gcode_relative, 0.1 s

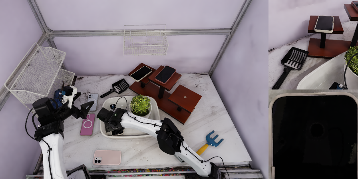R 298 163 35, 38 10 -92, 22 -98 -2, 75. L 307 290 299, 78 -58 -22, -60 -80 2, 89. Camera -116 57 878, 64 -1 -77, -2 -100 0

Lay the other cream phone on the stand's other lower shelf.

T1 G91 G1 X-5.6 Y-4.7 Z27.5 A0.5 B-0.9 C-0.9 S62.8
